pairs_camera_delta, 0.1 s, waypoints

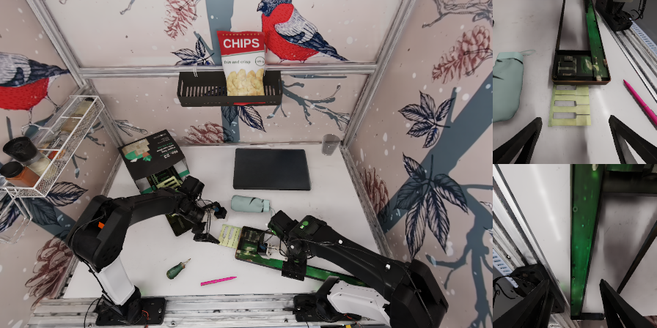R 149 328 767, 1 65 76, 22 -74 63, 67. L -96 239 858, 71 58 41, -22 73 -65, 89. Camera 874, 0 -65 -76

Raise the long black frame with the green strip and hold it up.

R: position x=+1 y=+5 z=+15 rotation rx=+0.2 ry=+0.1 rz=+0.2 grip=-1 | L: position x=+0 y=+0 z=+0 rotation rx=+0.3 ry=-0.4 rz=-0.2
